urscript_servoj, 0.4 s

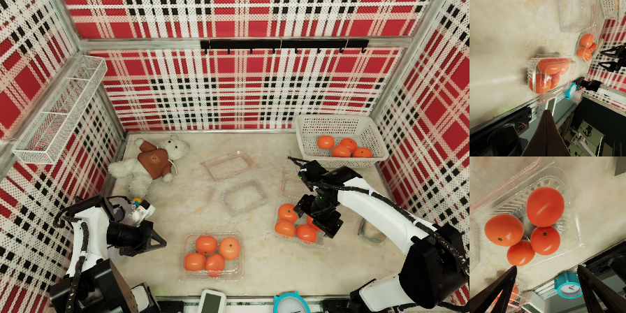R joints 25 86 67 -72 0 68, 227 -195 127, -1 0 -100, -68 -73 1, 89. L joints 28 72 51 -88 40 29, 158 267 154, 7 -69 -72, 8 -71 69, 0. Camera -120 55 890, 64 0 -77, -1 -100 0
servoj([0.4423, 1.4992, 1.1767, -1.2522, -0.0023, 1.1923]) # right
rq_move(13) # right
servoj([0.4936, 1.2565, 0.8880, -1.5419, 0.6984, 0.5024]) # left
rq_move(255) # left

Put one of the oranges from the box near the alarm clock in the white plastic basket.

servoj([0.4426, 1.5127, 1.1228, -1.1813, -0.0049, 1.1921]) # right
rq_move(15) # right
